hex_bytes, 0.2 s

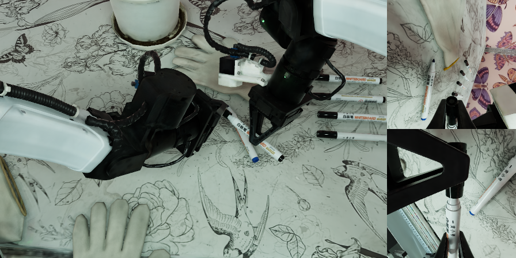R 104 620 352, -35 86 -36, 60 50 62, 12. L 41 622 404, 61 52 60, 37 -86 36, 13. Camera 703, 0 86 51, 100 0 0

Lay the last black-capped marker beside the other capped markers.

800800800800800800FFF7C97FE7FE80080A7FEFFF
